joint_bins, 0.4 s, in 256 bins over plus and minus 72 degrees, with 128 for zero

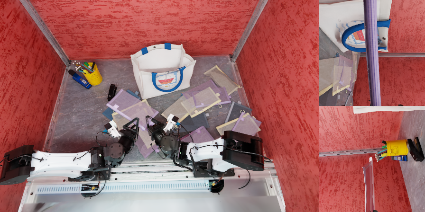R joints 76 81 23 55 45 96, 206 7 207, 86 51 -3, -5 3 -100, 2. L joints -80 59 17 30 -54 -96, 184 58 208, 90 -42 -12, 9 -10 99, 49. Camera -115 -40 934, 47 -1 -88, -3 -100 -1

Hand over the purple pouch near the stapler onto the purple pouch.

127 127 128 124 123 125 0 105 107 128 96 108 115 134
